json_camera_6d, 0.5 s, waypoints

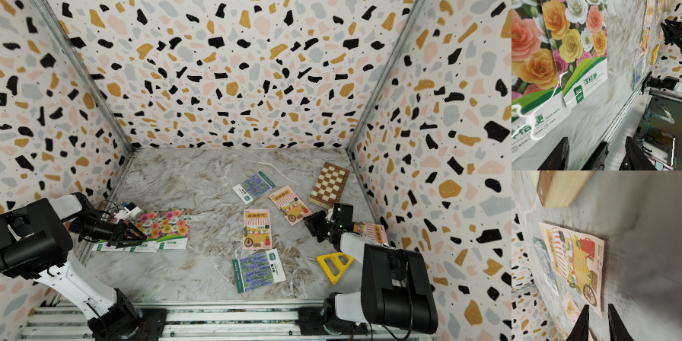R 202 199 832, -41 -3 91, 34 92 19, 18. L -400 241 730, 80 41 43, 60 -49 -63, 51. Camera 797, 1 -64 -77
{"right": {"position": [0.202, 0.199, 0.832], "rotation": [0.848, -0.384, 0.366, 0.338, 0.923, 0.185], "gripper": 0.018}, "left": {"position": [-0.400, 0.241, 0.730], "rotation": [0.050, -0.765, 0.643, 0.596, -0.493, -0.633], "gripper": 0.051}}

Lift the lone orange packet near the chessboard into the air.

{"right": {"position": [0.202, 0.210, 0.854], "rotation": [0.848, -0.389, 0.360, 0.340, 0.920, 0.193], "gripper": 0.019}, "left": {"position": [-0.400, 0.241, 0.730], "rotation": [0.049, -0.765, 0.642, 0.597, -0.493, -0.633], "gripper": 0.052}}
